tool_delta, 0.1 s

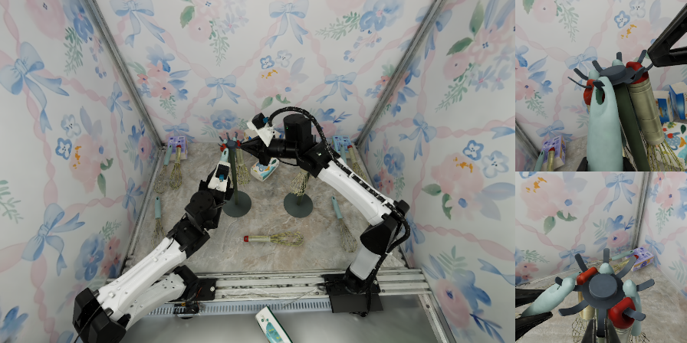R -26 506 481, -91 27 31, 34 4 94, 6. L -105 559 425, 9 -2 100, 95 30 -8, 24. Camera 913, 2 80 60, 100 -3 0

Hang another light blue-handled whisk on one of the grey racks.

R500500500500500500494 L498505512506523494476
